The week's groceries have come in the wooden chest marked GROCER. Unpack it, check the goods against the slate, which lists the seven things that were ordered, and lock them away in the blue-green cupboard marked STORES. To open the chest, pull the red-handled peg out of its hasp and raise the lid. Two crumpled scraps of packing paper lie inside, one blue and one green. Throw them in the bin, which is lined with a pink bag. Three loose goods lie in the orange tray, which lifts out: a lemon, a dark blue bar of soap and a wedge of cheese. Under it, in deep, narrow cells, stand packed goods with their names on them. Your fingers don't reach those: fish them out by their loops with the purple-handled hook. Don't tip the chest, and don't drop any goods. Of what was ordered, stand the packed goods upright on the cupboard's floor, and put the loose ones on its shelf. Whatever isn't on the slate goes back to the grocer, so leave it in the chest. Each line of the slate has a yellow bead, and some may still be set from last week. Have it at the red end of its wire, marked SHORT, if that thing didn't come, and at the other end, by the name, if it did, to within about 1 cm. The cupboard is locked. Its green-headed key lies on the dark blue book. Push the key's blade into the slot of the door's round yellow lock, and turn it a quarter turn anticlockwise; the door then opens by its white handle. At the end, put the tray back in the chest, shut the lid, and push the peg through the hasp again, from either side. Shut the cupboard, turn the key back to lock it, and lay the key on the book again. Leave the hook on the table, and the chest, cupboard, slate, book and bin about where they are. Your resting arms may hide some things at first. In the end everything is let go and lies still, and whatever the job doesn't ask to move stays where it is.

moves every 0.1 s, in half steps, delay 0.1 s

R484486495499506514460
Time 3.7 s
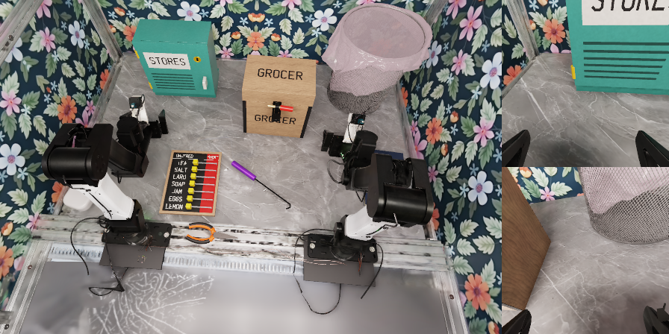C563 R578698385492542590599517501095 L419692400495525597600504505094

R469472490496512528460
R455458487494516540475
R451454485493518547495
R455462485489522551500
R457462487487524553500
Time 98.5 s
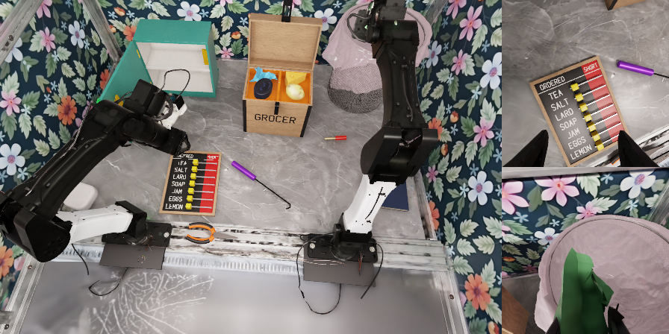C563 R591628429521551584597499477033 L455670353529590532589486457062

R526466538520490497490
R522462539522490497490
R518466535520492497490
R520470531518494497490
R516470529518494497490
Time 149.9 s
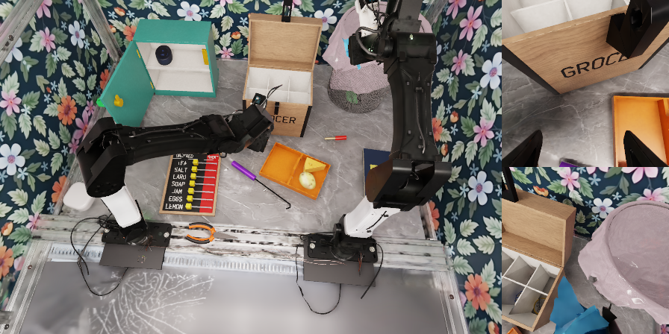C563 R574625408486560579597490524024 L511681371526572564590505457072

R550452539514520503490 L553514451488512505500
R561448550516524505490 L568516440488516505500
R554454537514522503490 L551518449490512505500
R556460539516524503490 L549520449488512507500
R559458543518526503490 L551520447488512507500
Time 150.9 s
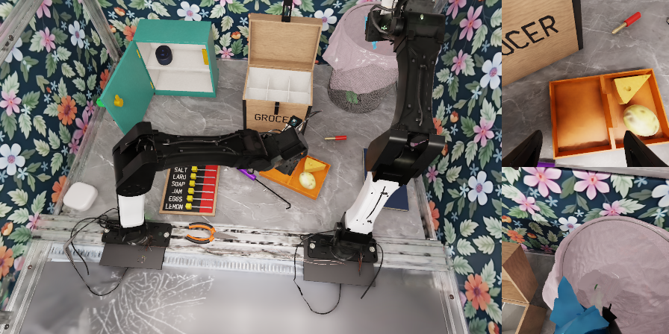C563 R588624424498555584600496505024 L533685355534578553582503443072

R565450550526530500490 L547520445489514509500
R561454542526530500490 L535520450489512509500
R552454535524526501490 L527518456491508509500
R548450531526526498490 L528516460491508509500
R548452529524524499490 L524518460491508509500
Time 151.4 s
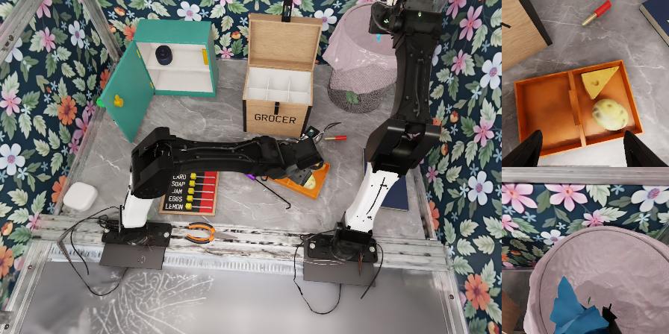C563 R594625433506551586600498494024 L542687347537580547577501437072

R546454523524522499490 L518518465493508508500
R541452520522520499490 L512516469493506508500
R539450518522520497490 L510514471493506508500
R537452518522518497490 L510512471494506506500
R537452516520518497490 L510512471494506506500
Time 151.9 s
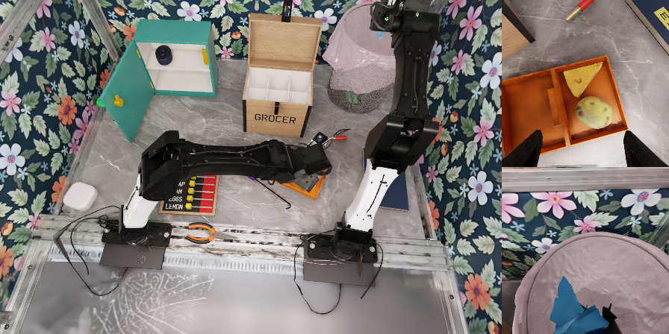C563 R597626436510548587599499489024 L546689344538581544575501434072

R537452516520518497490 L510512471494506506500
R535450512520516497490 L509512475494504506500
R530452506520516497490 L503512480494504506500
R528450504518514497490 L499510484494502506500
R528450502518512497490 L497510484496502506500
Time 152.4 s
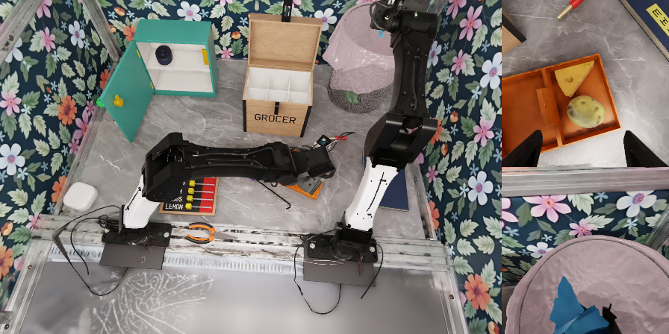C563 R599626438512547587599500486024 L548689342538582543574500433072

R526454502516512497490 L497508486496502506500
R526454500516512497490 L497508486496502506500
R522456501516510497490 L497508486496502506500
R516468501512508497490 L497506490
R508478500508504498490 L498504494
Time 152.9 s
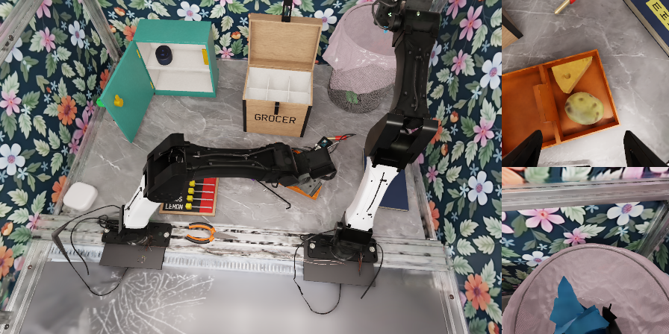C563 R602622439517542589598500481024 L548690340537583541573501432072

R502484498
R498488496
R498492496
R498494496
R498494496
R496494496
R498494496
R498494496
R498494496
R498494496
R498494496
R498494496
R498496496
R498496496
R498496496
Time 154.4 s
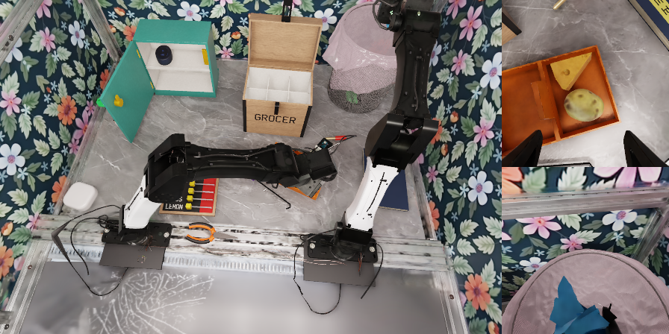C563 R602620439518540590598500480024 L547690340536584541573501432072

hold
R500504500
R500508502
R500508502
R500508502498500500540 L500516494510488493495
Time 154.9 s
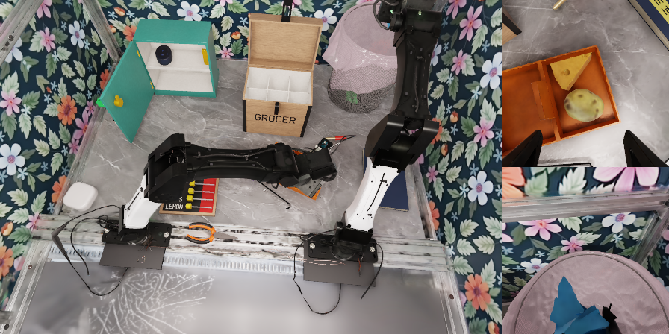C563 R602619438518539590598500480024 L547690340536584541573501432072

R500506502498500500540 L499530488517474487495
R500506502498500500540 L495548486523464485500
R500506502498500500533 L491552489527456482500
R500506502498500500528 L499546516523464485500
R500506502498500500512 L502544538517472489500
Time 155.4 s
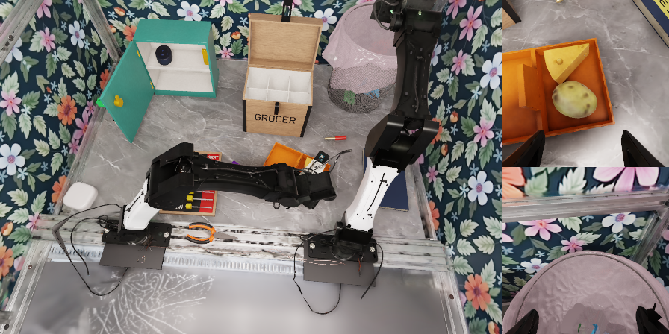C563 R602619438518539590598500480093 L549698334535577553582501443068

R500506502 L503540550514480493500
R500506502 L501534550510486495500
R500506502 L497524542508490498500
R500508502 L496520538508492500500
R500508502 L496520532508494502500
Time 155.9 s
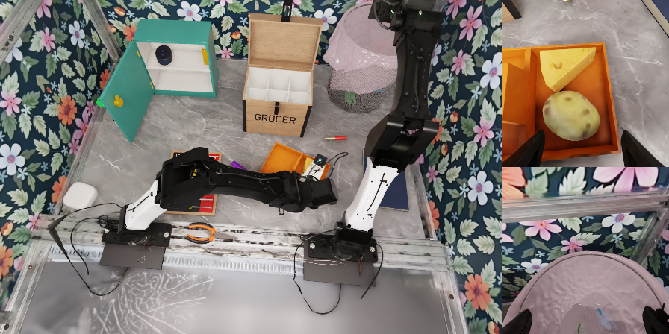C563 R602619438518540590598500480093 L552704339536574557586499448068

R500508502 L494524530506496504500
R500508502 L492518527506496504500
R500508502 L492512529506496504500
R500508502 L494512526506498504500
R500506502 L496516526506498504500
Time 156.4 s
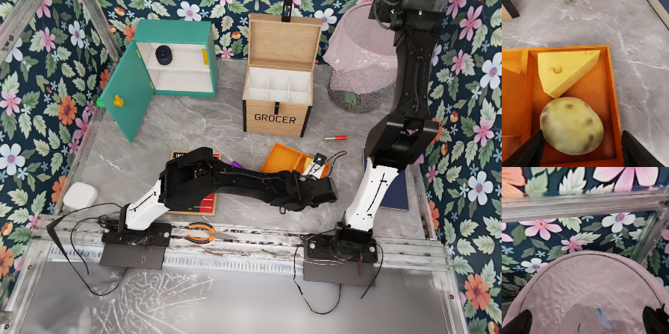C563 R602619438518540590598500480093 L552707341535574558586499449068

R500508502 L496520526506498504500
R500506502 L497516520504498504500
R500506502 L497512516
R500508502 L497508512
R500506502 L497508510
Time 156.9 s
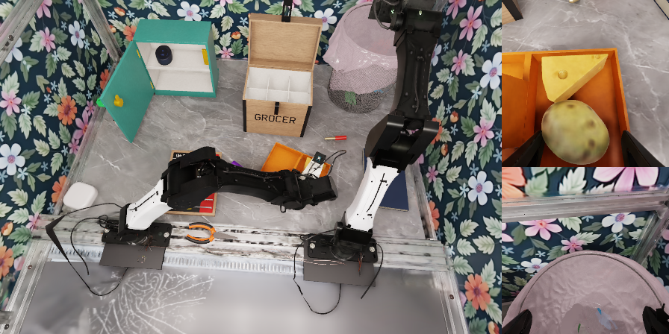C563 R602619438518540590598500480093 L552708343534573559587500450068

R500506502 L497508510
L497508510
L496506508
L496504506
L496498504
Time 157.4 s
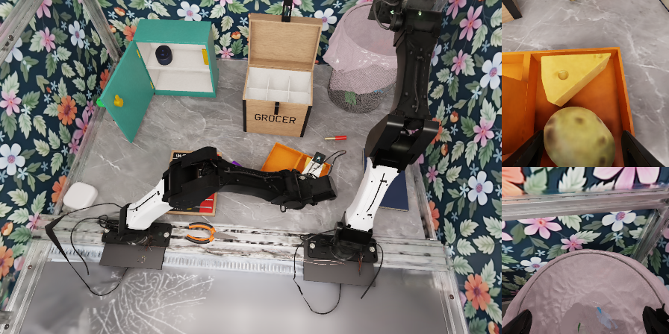C563 R602620438518540590598500480093 L552710344533573560587501450068

L498496504
L496496502
L498496500
L498496500
L498496500
L498496500
L498496500
L498496500
L498496500
L498496500500500500495
L498498500500500500495
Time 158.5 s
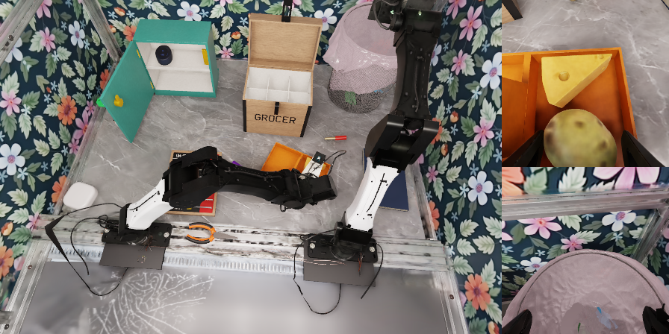C563 R602620438518540590598500480093 L552710345533573560587501450066

L498496500500500500491
L498498500500500500491
L498498500500500500491
L498498500500500500491
L498498500500500500491
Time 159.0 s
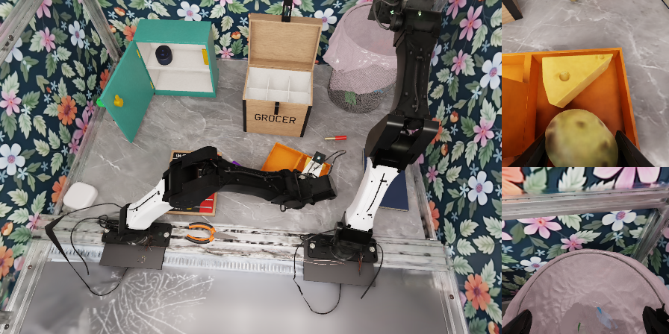C563 R602620438518540590598500480093 L552710345533573560587501450056

L498498498500500500491
L498498500500500500495
L498498500500500500495
L498498500500500500495
L498498500500500500506
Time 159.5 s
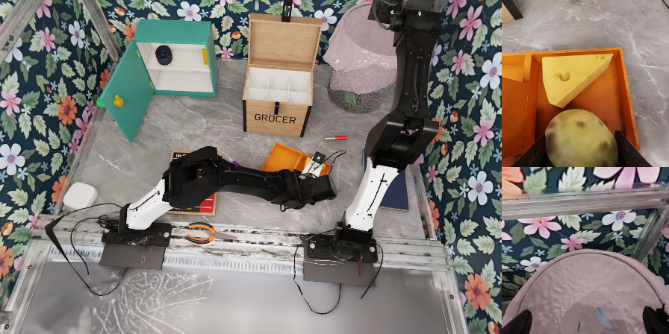C563 R602620438518540590598500480093 L552710345533573560587501450054

L498498500
hold
hold
R500498500500500500460 L500476498
R500498500500500500460 L500454500
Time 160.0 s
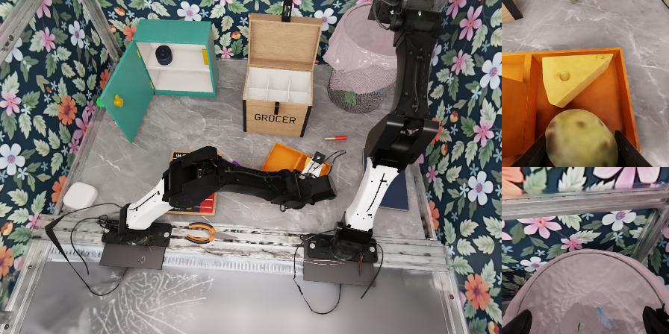C563 R602620438518540590598500480075 L552710345533573560587502450055

R481512481494494498476 L500440500
R460524462488488495500 L508428500
R442532443484484493500 L516420501502500492500
R449498447492486493500 L518434501501500490500
R438474442498482492500 L506428496502500492500
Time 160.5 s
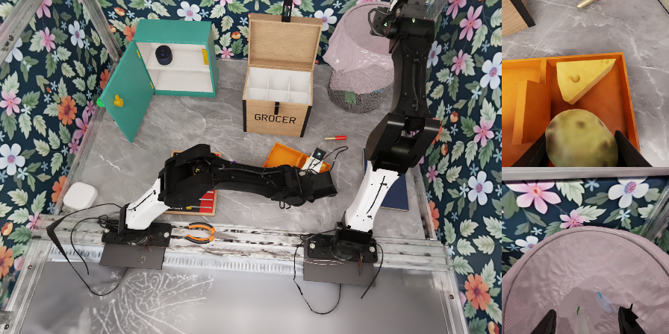C563 R598632434515551585599496484051 L550703345531574560587504450055

R436476436495482490500 L491422491504498492500
R427500424487480491500 L483406487504498492500
R440498442490482493500 L489418491503498490500
R444508439488482493500 L471442510507494492500
R444518433484482493500 L454470527510490495500
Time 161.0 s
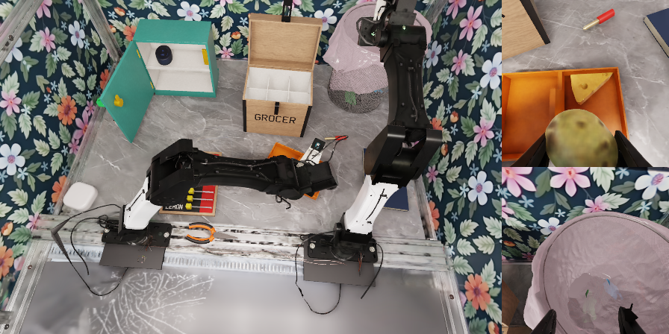C563 R589631426510553584599491494051 L546690345533573560587502451055

R433530422478480493500 L436484542514488497500
R442514435484484495500 L460478538512490493500
R444512433484484493500 L465466550515488487500
R446520429482484493500 L465460554517490485500
R437534420477482491500 L451464557519488487500
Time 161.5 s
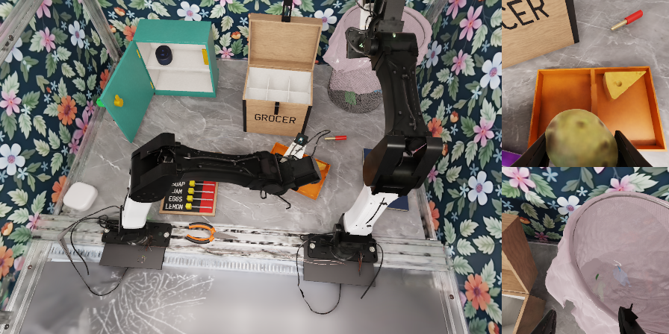C563 R578637418503561579599488505051 L533690350527571565589506455055

R450524433482486493500 L469466548515490487500
R452524433481486491500 L471464550517490487500
R454526431481486491500 L467466550517492487500
R443538419477484489500 L449470557519490489500
R456526431481486491500 L467468550517492489500
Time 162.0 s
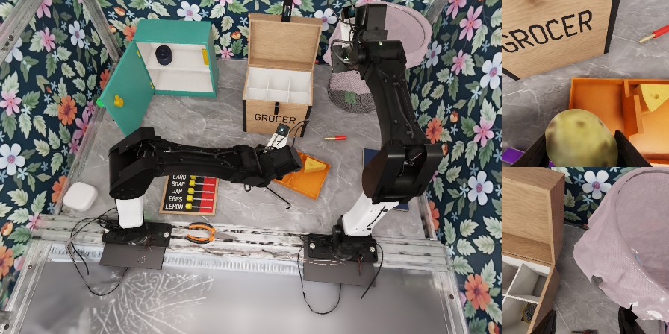C563 R566644409497569572598486517051 L520688359524567570592508461055

R458526432481486491500 L471464552517492487500
R458530430479486489500 L469464552519492487500
R447540421475484489500 L452466559519490487500
R460530430479488491500 L467468550517490489500
R462532430479488491500 L471464552517490487500
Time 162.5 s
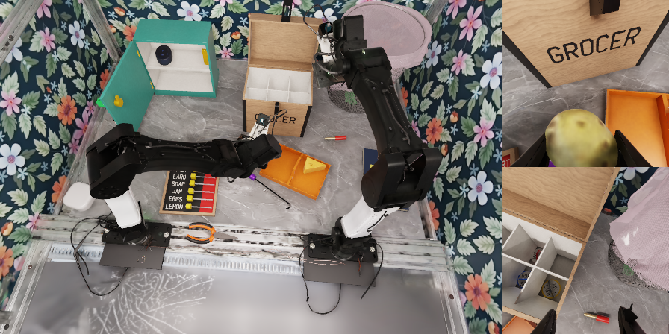C563 R555650401493576564594484529051 L508686368521562576594508468055

R462534428477488489500 L469464554519492487500
R449542421475484487500 L454466561519490489500
R464532432479488491500 L467466552517492489500
R468534432477490491500 L475462554519494487500
R468534430477490489500 L473462554519494487500
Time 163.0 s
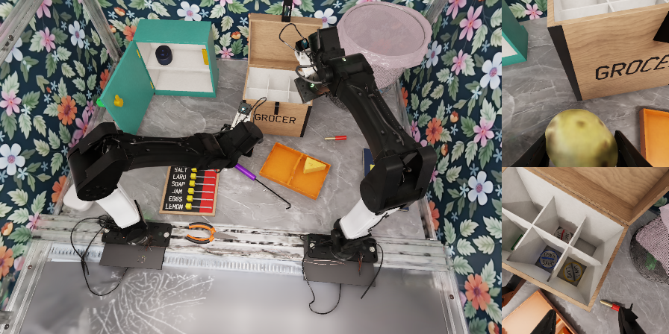C563 R545656394490582556590484540051 L498684377517556581596509474055

R453542423473486490500 L460464561521492489500
R466538432477490491500 L473464552517494489500
R470544434475492489500 L477462553517496487500
R468550434473492488500 L475460556519496487500
R455558427469488486500 L464460564521494487500
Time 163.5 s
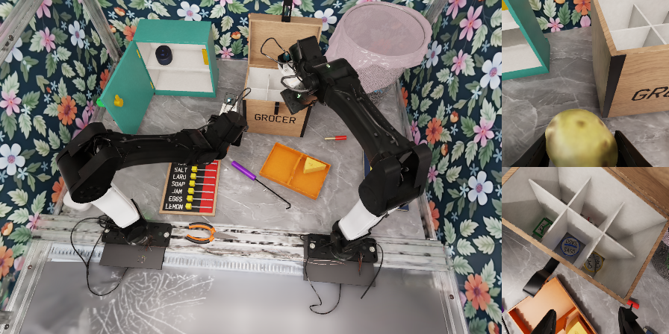C563 R535661385488587548585484550051 L487681386511550586598510481055

R470554438471492488500 L477464551517496487500
R474558439471492486500 L483460553519498485500
R472558436471492486500 L481458557519500485500
R458564428469488486500 L468456566521498485500
R472556438471492486500 L479460553519498487500
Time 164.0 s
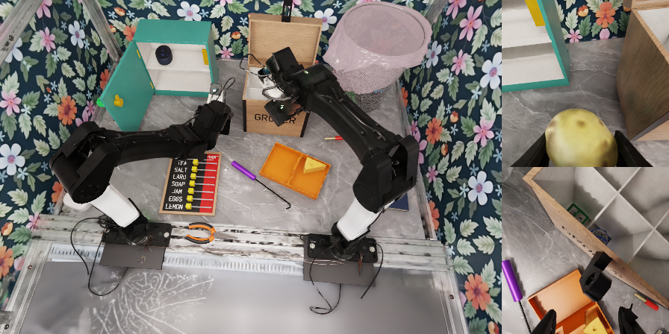C563 R523668378487592538579487560051 L475680396505544590599510490055

R476556437471492486500 L483456553521500487500
R472556436469490486500 L482456559523500487500
R458560428467486484500 L470454570525498486500
R472548438473490486500 L479462557521498487500
R470540442473490488500 L484468559519500489500
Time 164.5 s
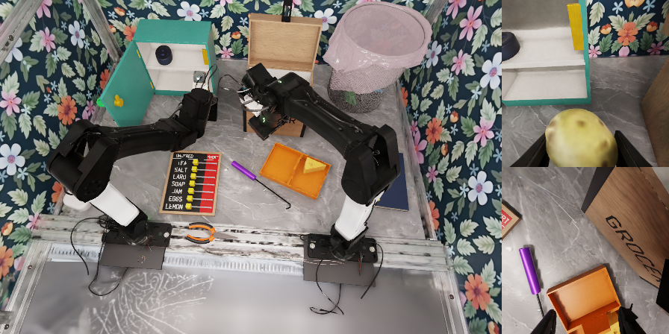C563 R513679371491596525572489569051 L464674406499536593600507498055

R466534442473490490500 L482472563519500491500
R458540438471488488500 L476474572519498491500
R468538440473490488500 L482472565519500491500
R481534443473492488500 L496462560521502489500
R489524449477494489500 L504454558523504489500
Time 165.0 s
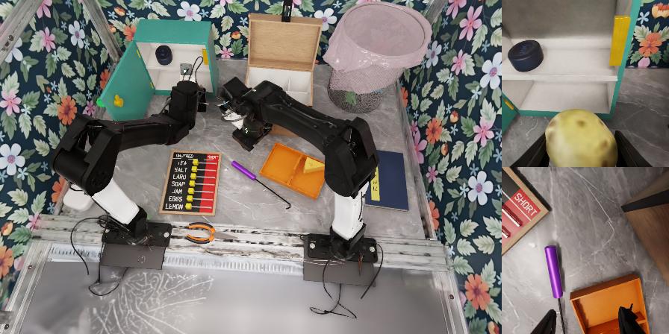C563 R503686365492598515565493575051 L456675413494533594600507504055

R487518453477494489500 L502450558523502489500
R491518450479494489500 L503454556523502489500
R495516454479494489500 L507458550521504491500
R503514456481496489500 L509462546519504491500
R503512458481498489500 L511462541517504491500
